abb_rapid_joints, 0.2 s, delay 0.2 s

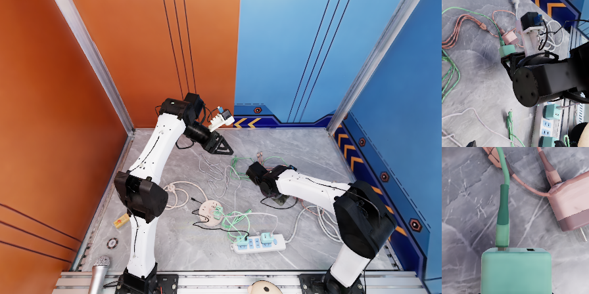R joints 37 105 69 -52 33 83, 317 -182 61, 35 -43 -83, -73 -68 4, 39. L joints -19 125 138 -89 53 32, 370 38 279, -10 -80 -59, -81 -28 52, 54. Camera -56 58 793, 65 0 -76, 0 -100 0
T_ROB_R: MoveAbsJ [36.9,105.5,68.6,-52.0,33.1,82.6], vmax, fine, tool0;
T_ROB_R: g_MoveTo 39.3;
T_ROB_L: MoveAbsJ [-18.6,124.7,137.8,-89.4,52.9,32.2], vmax, fine, tool0;
T_ROB_L: g_MoveTo 54.1;

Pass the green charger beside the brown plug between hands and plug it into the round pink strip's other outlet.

T_ROB_R: MoveAbsJ [42.5,88.8,50.3,-23.0,39.7,48.0], vmax, fine, tool0;
T_ROB_R: g_MoveTo 0.0;
T_ROB_L: g_MoveTo 54.5;
